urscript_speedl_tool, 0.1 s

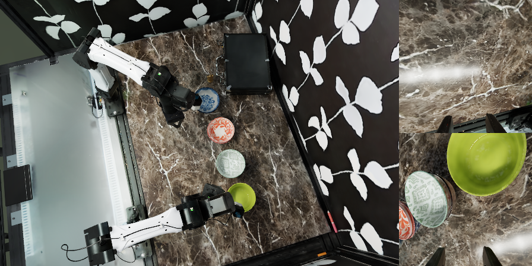R 64 974 63, 34 87 36, -27 46 -85, 34. L -91 966 330, 13 95 -30, 35 -32 -88, 33. Camera 1132, 0 96 28, 100 0 0

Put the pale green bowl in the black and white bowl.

speedl(in_tool([-0.003, -0.004, 0.007, -0.02, -0.02, -0.01]), a=5) # right
rq_move(161) # right
speedl(in_tool([0.000, 0.000, 0.000, 0.00, 0.00, 0.00]), a=5) # left
rq_move(160) # left
